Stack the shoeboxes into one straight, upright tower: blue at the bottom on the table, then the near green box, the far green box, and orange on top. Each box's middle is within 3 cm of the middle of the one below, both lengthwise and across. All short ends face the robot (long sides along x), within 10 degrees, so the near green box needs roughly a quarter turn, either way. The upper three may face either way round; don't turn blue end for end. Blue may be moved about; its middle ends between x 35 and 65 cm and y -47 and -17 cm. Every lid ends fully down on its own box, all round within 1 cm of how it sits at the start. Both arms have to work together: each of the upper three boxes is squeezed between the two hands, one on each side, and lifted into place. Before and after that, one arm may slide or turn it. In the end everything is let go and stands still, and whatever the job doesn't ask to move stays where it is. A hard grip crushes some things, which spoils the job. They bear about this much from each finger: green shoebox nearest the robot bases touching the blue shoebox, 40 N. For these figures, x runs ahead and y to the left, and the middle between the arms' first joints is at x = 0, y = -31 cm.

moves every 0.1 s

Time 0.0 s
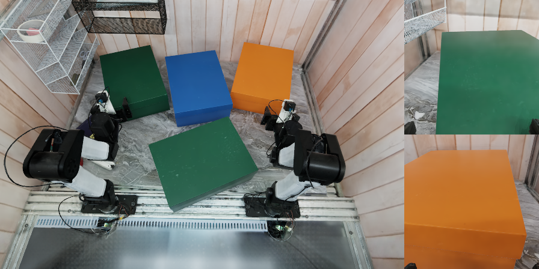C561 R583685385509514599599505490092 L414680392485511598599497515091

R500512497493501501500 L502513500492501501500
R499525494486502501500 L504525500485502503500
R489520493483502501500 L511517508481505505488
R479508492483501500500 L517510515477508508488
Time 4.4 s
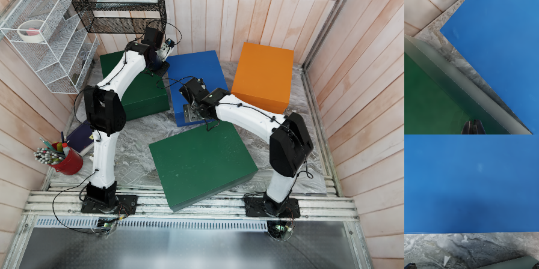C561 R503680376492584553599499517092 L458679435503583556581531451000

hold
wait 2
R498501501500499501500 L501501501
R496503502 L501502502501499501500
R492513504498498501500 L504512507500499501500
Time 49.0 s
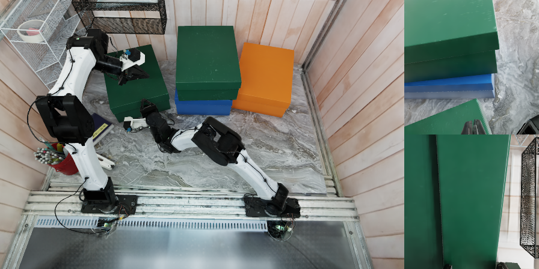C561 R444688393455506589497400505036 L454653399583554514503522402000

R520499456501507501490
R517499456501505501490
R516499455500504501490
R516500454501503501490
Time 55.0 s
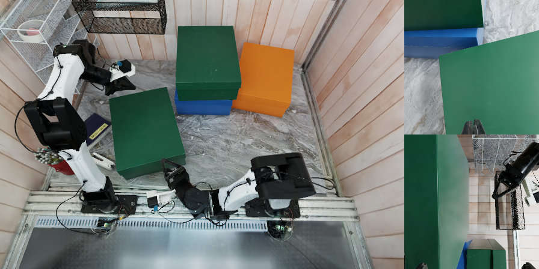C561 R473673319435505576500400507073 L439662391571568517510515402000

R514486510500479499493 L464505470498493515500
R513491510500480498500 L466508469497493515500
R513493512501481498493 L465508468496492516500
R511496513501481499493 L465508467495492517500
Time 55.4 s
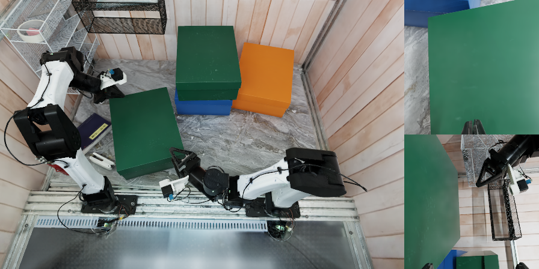C561 R480666326425502566505400508064 L428666384562576520517512402000

R510502512501483498495 L468506469495493516500
R510504514502483498494 L467508468494493517500
R509504515502482498494 L467511466493493519500
R507505512502484498500 L472509469493494517500
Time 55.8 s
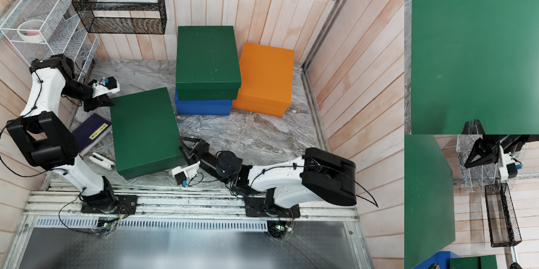C561 R486664336419500559506401508056 L419670376550584520524509403000

R505507513502483498500 L472511468492495518500
R504511514503481498500 L471513467491495518500
R503511510502484498500 L476512471492496516500
R501517512502483498495 L479515471491498514500
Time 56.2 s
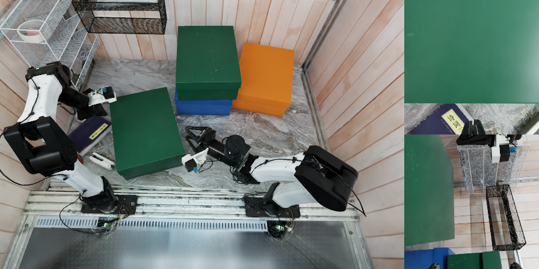C561 R490666345414500551505400508055 L412675369538591515528505404000

R498519512501480499495 L481518470490501513500
R499517512501483499500 L484516474491502511500
R497515514501484500500 L489517477491504507500
R493509513502482502500 L495518481492506502500
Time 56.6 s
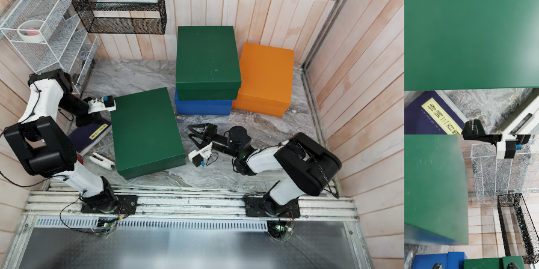C561 R491674352409504540501401512052 L409681363533594507526498404000

R492516518500482501500 L498523480491507499500
R493524522498483499500 L501525483491507495500
R491526518497482500500 L503525486492507492500
R490527516497483500500 L505522490493506490500
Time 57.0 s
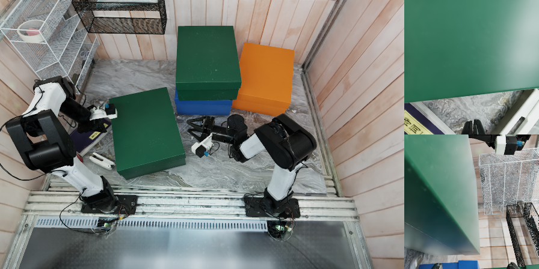C561 R490682362404505528499401516052 L409689359539592496521487403000

R488529515496484500500 L507519492495505488500
R488528512496485500500 L508515494497504488500
R488525511496487500500 L508511494498503489500
R491523508496489500500 L507508495498503491500
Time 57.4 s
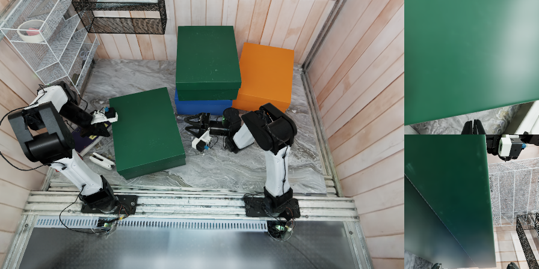C561 R487689368401505516498402517052 L410695358548587491517481403000

R494519504496492499500 L506505495499502493500
R495518503496494499500 L505504494498502494500
R496517504496496499500 L504503493497501496500
R496518506496497499500 L503503493497501496500
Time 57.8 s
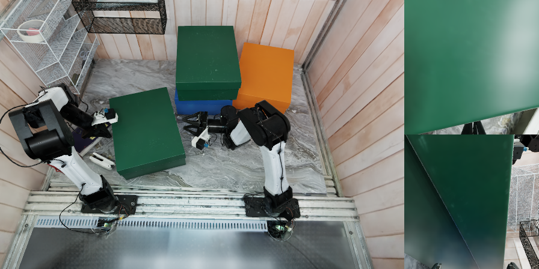C561 R485692370401504511498402518052 L411697358553584491515480403000

R497518506496498498500 L503502492496500497500
R497516505496499498500 L502502492496500497500
R497516505496499498500 L502502492496500497500
R497518505496499498500 L503502492496501497500
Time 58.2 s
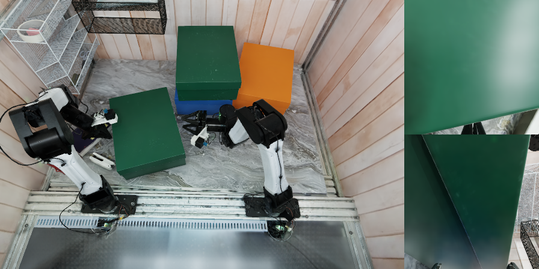C561 R484693372401504510498401517052 L411698357554583490515478404000

R498518504495499498500 L503502492496501498500
R499516502495499498500 L503500493497501498500
R500514500496499498500 L503499493497501498500
R500513500496499498500 L502499493497501499500
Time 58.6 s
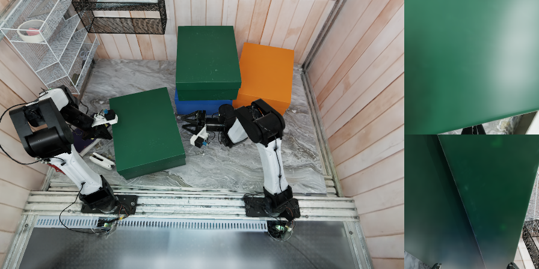C561 R483694373401504510498402518052 L411699357555583489515478404000

R501513500496499498500 L502499493497501499500
R501513500496499498500 L502499493497501499500
R501511499496500498500 L502499494497500499500
R500507499497500499500 L501499495
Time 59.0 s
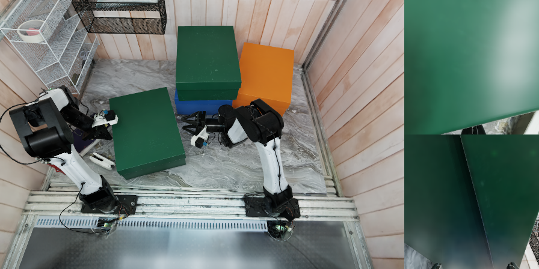C561 R483697373401505509497402519052 L411699356556582488515477404000

R500504499 L501499496
R500503499 L501499497
R500502499
hold
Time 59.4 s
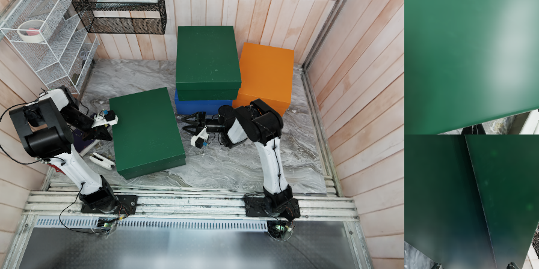C561 R483697373401505509497402521052 L412699355556582487515475404000

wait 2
R497501499500498500500 L503501503501500498500
R495502499501497500500 L507501505502499495500
R488506501501497501500 L513506505501498492500
R482510503502497501500 L518510504499498490500
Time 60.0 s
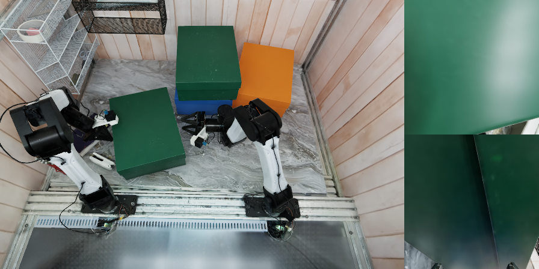C561 R482699374400506508496402521052 L413699355560579486515472405000

R479506494502494502500 L525503508501497487500
R478497483504491503500 L530494514504496486500
R478491472504488503500 L533484518506495483500
R478487467505486504500 L534479518506494482500
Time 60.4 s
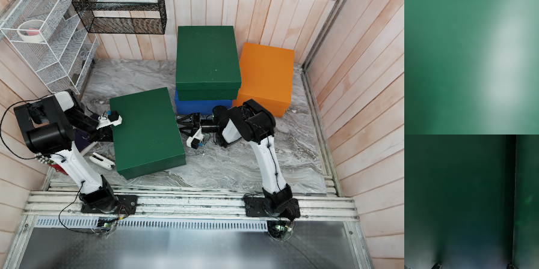C561 R478700373400505504496402521052 L418700355566574485513469406000

R478487467505486504500 L533479518506494482500
R477487465505485504500 L534479518506493482500
R478482465503484503500 L534472519508489483500
R478476464502483502500 L533466519510484484500
R478461465502481502500 L534451514515480487500
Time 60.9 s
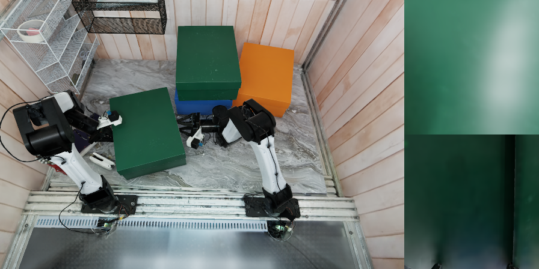C561 R478700373400506503495403522052 L418699354564576489519470406000

R478445465503479502500 L535437510521477488500
R479435466506479505500 L535434508523480487500
R480435466509480507500 L536437508524485485500
R481450465509481507500 L535453513519491481500
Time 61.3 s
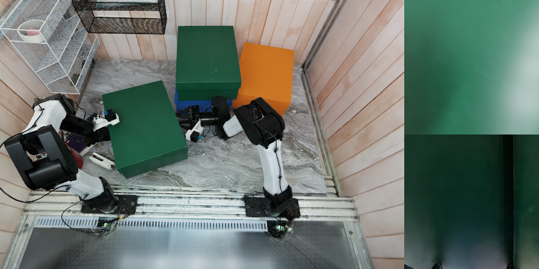C561 R477690374400506500494403523052 L419688350556582510535488407000

R482462464509482506500 L533466515514495478500
R482467463509482506500 L532472518512497477500
R482468462509482506500 L532473519512498477500
R482467462509483507500 L531472519512498478500
